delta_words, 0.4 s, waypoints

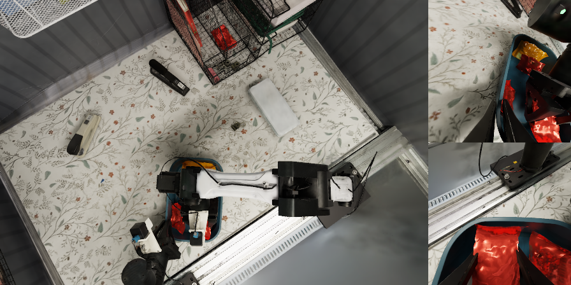R -38 730 -137, 3 68 -74, -100 5 0, 42. L -140 705 -133, 7 66 75, 93 -31 19, 9. Camera 774, 0 99 16, 100 0 0

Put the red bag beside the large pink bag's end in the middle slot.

R left 10 up 69 away 6 tipnear 1 tipleft 2 close 5 L tipaway 0 close 4
